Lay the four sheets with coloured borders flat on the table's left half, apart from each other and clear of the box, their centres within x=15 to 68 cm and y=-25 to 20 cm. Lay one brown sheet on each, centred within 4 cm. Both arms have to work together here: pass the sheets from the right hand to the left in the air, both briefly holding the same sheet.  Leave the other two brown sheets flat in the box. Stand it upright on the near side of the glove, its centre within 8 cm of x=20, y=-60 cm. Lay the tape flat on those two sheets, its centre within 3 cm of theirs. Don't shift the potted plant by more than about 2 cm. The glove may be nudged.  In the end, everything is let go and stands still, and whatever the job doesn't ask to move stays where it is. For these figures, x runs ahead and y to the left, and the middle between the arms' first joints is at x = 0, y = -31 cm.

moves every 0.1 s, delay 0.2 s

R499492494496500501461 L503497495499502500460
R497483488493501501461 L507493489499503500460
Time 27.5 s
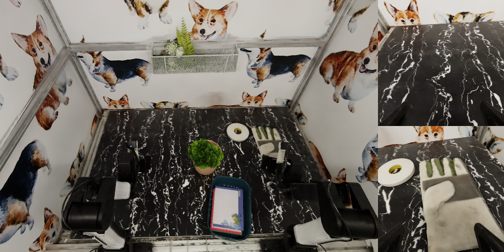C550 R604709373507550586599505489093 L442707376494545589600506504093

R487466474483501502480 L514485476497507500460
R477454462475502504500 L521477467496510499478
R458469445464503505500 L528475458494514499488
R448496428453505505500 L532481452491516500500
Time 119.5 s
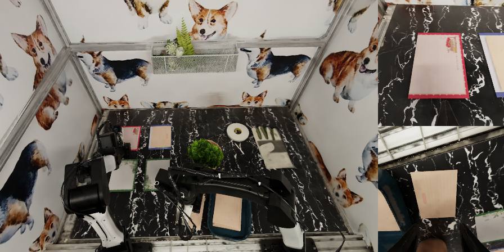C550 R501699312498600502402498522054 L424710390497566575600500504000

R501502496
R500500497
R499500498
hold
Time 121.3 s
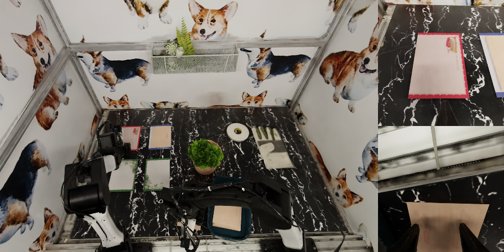C550 R504722307502600499401502517054 L424710390497566575600500504000

R503515500
R504514500
R504513500
R505513499
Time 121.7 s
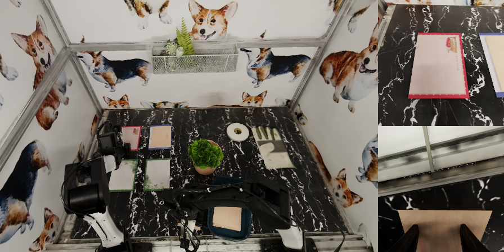C550 R504724307500600500401500517054 L424710390497566575600500504000

R505513499500501500491
R505513500500502500491
R505513499500502499492
R505513499
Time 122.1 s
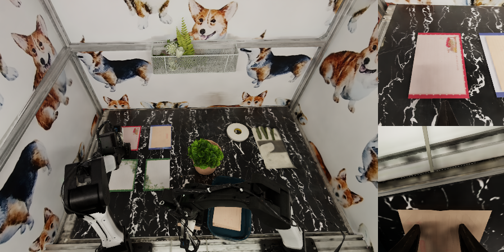C550 R503724307499600500401499517048 L424710390497566575600500504000

R505513499500501499495
R505513500
R505513500500501499490
R506513499500501499492
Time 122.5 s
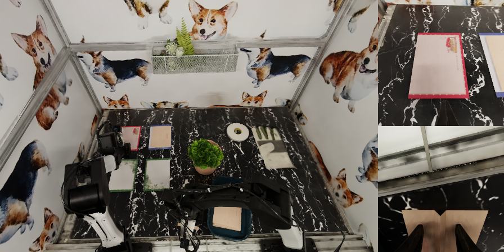C550 R503724307499600500401499517041 L424710390497566575600500504000

R506513499500501498464
R506513499500501498468
R506513499500501498488
R507513499
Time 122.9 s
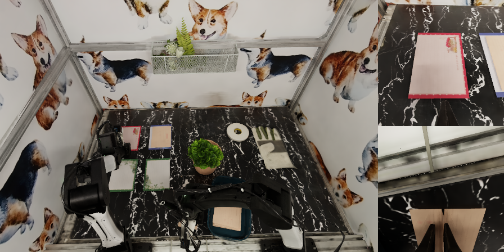C550 R503724307498600500401498517007 L424710390497566575600500504000

R507505499499501497500
R507498499499501497500
R505478500499501497499
R504459500
R502441501
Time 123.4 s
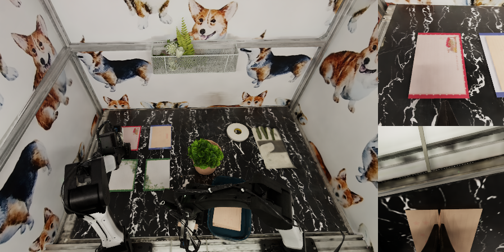C550 R503724307498600500402498517002 L424710390497566575600500504000

R500430501
R504436500
R508445499
R511461498
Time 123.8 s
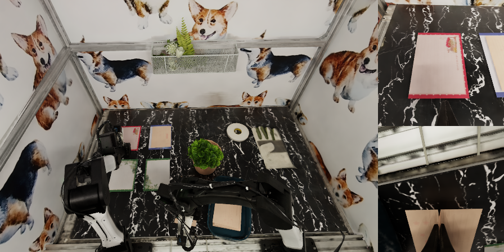C550 R501713308499600500401499517002 L424710390497566575600500504000

R510471498
R508477499
R504477500
R502477500501501503499
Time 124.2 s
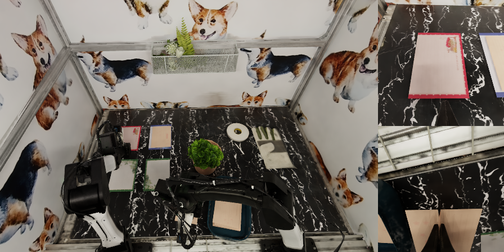C550 R502706307502600499401502517002 L424710390497566575600500504000

R501477500501501504499
R500479501501501504499
R500485501501501503499
R500494501
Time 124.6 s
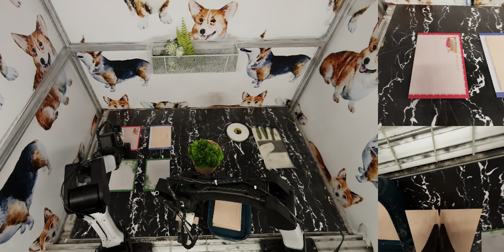C550 R503703307502600499402502517002 L424710390497566575600500504000

hold
R501504500
R500503501
R500503501
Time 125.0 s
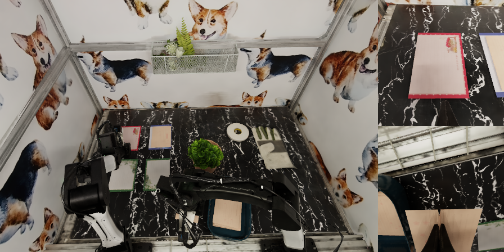C550 R503700307499600500402499518002 L424710390497566575600500504000

R500503501
R500503500
R500503500
R500503500
R500503500
R500503500
R501503501500506499499
R503503501500513499499
R506502501500528499499
R509502501500541499499
R511499501500552500499
R511495502501559501499
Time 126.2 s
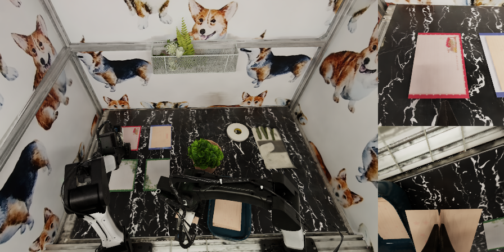C550 R504701307501600500406501533002 L424710390497566575600500504000

R511491503502564502499
R510489504503566503499
R511490504502567503499 L505498494500502500540
R511491504502567503499 L511496488500503500540
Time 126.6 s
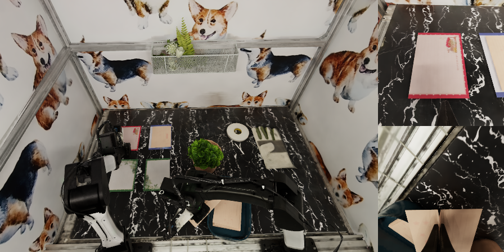C550 R508702307503600499437503577002 L424710390497566575600500504000

R510491504502568502499 L524490475500507500527
R509491504502568502499 L536484462500510501500
R510492503502568502499 L545476455501513501500
R512492503502568502499 L551476453501516500500
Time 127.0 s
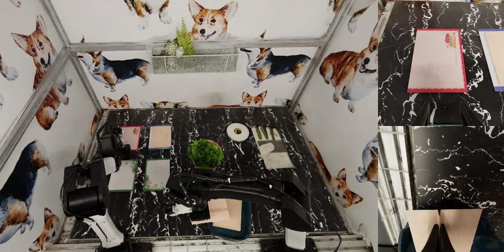C550 R513701308503600499496501600002 L425710386498567574600500503040

R511491503502568503499 L552482450499516500500
R510491504503567503499 L552487447497516499500
R510491504503567503499 L552491445495516499500
R509492504503568503499 L551493443495515499500
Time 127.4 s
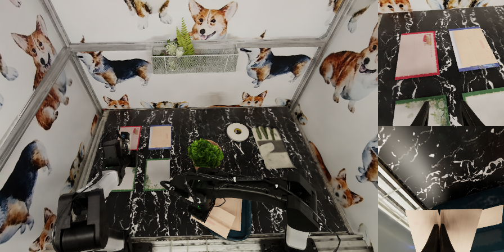C550 R518700308504600499557499582002 L439699374507563577599501490041

R509493507503568503499 L550497441494515500500
R509493510503568502499 L548502439494514500500
R507495518503568502499 L544505440493512500500
R507496524503568502499 L540508440492511501500
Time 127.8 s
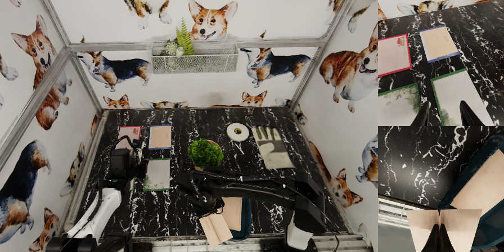C550 R522699308503600498595497530002 L456692359521561576596502472041

R506497529503565502499 L538511440492510501500
R505498531503562501499 L535513440492508502500
R503498526503549501499 L533515440493507502500
R500499521503538501499 L529516443493505503500
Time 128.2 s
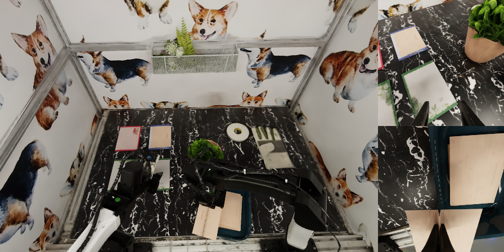C550 R524699314502600497594497466002 L473688342535561571589501455041

R497499514503523501499 L525515448494503503500
R496499509502513501499 L521515453495501504500
R495498507502507501499 L512511466497498504500
R496498507502504501499 L505507479499495503500
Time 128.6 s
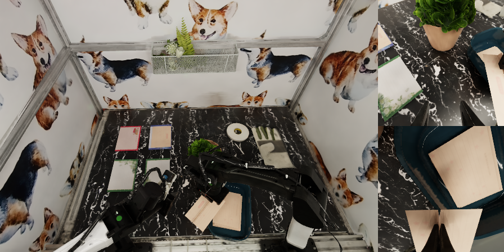C550 R526699319502600498575497434002 L489689322547563562580499440041

R496498507503502500499 L496502494500492502500
R497499506 L494498501501493500500
R498499506 L493496503502495499500
R500500504 L494497502502496500500
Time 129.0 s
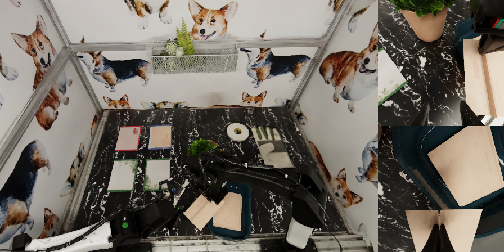C550 R525699319501600497573498431002 L494692314546566559579500438041

R500500504 L495497500
R500500503 L496498500
R500500502 L497498500
L498498500
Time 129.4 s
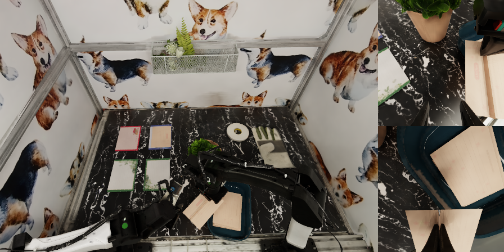C550 R524699320501600499572499431002 L493692315544565561581501441041

L499498500
hold
hold
hold
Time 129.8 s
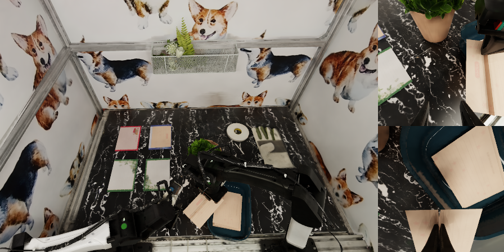C550 R525699321501600500572499431002 L492691315543565562581501442041

hold
L508500495500503500500
L516500491500505500500
L531500483499508500500
L542499478500509499500
L542501482500508498500
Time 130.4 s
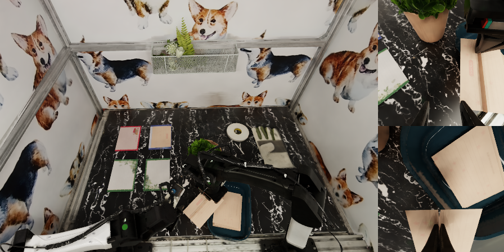C550 R525699321501600500572499431002 L495691312545566560579502438041

L537502490500505496500
L526506502500501495500
L521509508501500495500
L517511510501500495500
